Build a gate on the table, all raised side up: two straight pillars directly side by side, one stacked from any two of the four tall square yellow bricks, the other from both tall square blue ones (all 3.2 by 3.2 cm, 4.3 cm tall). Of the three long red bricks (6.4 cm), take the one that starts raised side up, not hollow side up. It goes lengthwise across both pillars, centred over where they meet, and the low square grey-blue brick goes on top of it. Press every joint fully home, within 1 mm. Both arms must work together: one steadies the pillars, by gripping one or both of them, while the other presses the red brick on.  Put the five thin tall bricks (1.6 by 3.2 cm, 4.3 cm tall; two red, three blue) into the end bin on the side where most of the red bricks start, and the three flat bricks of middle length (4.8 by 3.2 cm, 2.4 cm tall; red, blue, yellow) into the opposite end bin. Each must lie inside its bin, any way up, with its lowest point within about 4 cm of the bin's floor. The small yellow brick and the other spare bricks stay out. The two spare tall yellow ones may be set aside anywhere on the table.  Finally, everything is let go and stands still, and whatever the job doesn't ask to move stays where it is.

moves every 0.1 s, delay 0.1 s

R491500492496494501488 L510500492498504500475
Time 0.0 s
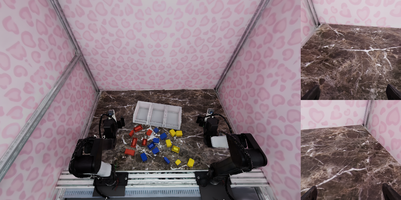C551 R602698375529532590596492472092 L432699373488535593599498513091

R482500484492487502488 L520499484496508500475
R465498466484475503469 L540498467492516500476
R451500453476465503475 L555498454488522501489
R441508442468458501486 L564504445483526502494
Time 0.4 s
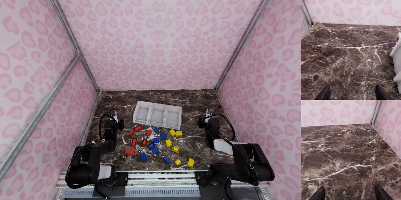C551 R594692369512537592599493490056 L442695366500537593600498501056

R436522435461455498500 L565513440479527504500
R433527432457453493500 L563523436475527507500
R431524427458452490500 L561525435475526509500
R433519422460452486500 L558519439477524511500
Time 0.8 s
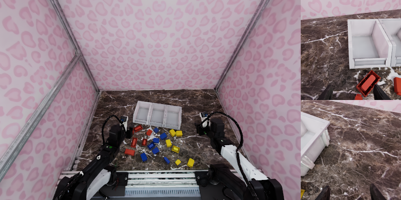C551 R575694353477564574593493535056 L467694348529550581594498467056

R438514420463453483500 L553512443480522511500
R444510420466455479500 L539518467482513512500
R450508421469457476500 L528525490484505512500
R461514433476464476500 L514529510488498511500
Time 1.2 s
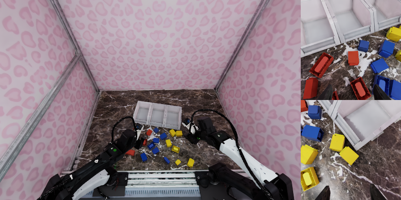C551 R552695331462586533562497578056 L485697335543566562583498444056

R472522446481472477500 L507526517492496509500
R487525468489484483500 L504509516499496503500
R495524485494492489500 L507495518504496499500
R500515496498498495500 L506490515505497498500
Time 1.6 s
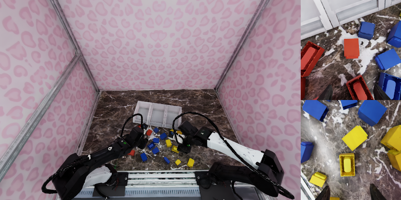C551 R543703318473596510539501592056 L487708336534577554584501445056

R501512499499500497500 L503491512504497498500
R503509497499500497500 L502491510504497498500
R504507496498500497500 L501492508504498499500
R505506495498500497500 L501493508503498499500
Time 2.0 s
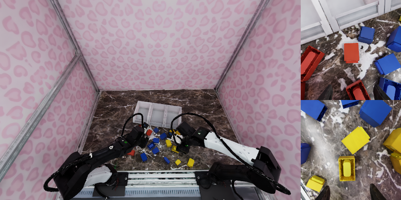C551 R542704320473596511540500592056 L487707337535576555584501446056

R505505495498500497500 L500493507503498499500
R506506494498500497500 L500494507503498499500
R506506494497500497500 L500496505502498500500
R505505494497500497500 L499497504
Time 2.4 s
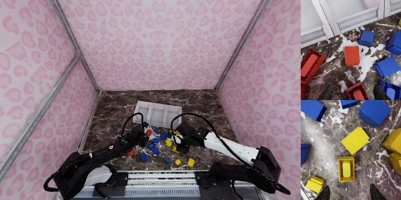C551 R542705319473596511540500592056 L488706339535574557585501447056

R504503496498500497500 L499499502
R503502496
R502500497 L499502499
L499502499
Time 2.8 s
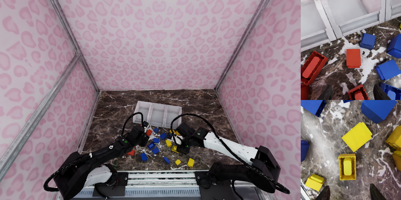C551 R543706318476596510539501592056 L488705339534574558585502447056

L499502499
L499502499
R499499501
R499499502
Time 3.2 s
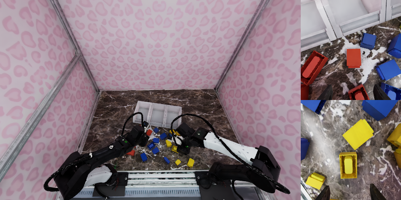C551 R543706318476597509540501592056 L488705340534574558585502448056

R499499502
R499499501
R499499501
R499499501
R496506502 L503503500
R494514503 L506506501500499500500
R492522503501499502500 L509511507
R492529502 L511513513
R492529502 L513514516502500498500
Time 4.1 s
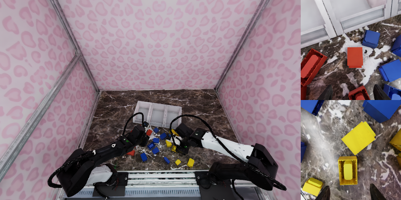C551 R542711318477597509539501592056 L488710341532577556586502449056

R489527504502500503500 L515513518503500497500
R490516505502500503500 L516511520504501496500
R493508504502500503500 L516509522505501496500
R495502503502500503500 L517507522505501496500
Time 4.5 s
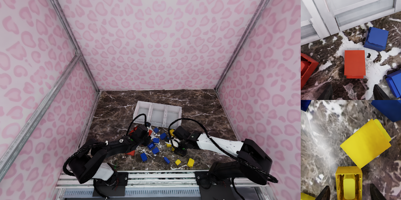C551 R540718319476597509539501592056 L490718344530578555586503450056

R497502501 L519505522505502495500
R499502499500500501460 L516500517505502496500
R500503498500500501460 L510499509503502497500
R501503498499500500462 L505499501501503499500
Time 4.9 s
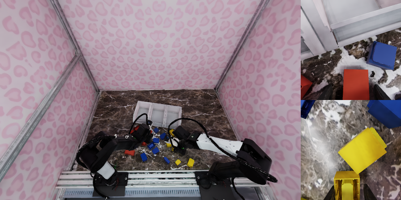C551 R539717320474596510539500592031 L494720350532575559587502451056

R501503497499500500470 L504499499
R501503497499500500470 L504499500
R501502498499500500470 L504499500
R501496497 L503499500501502499460
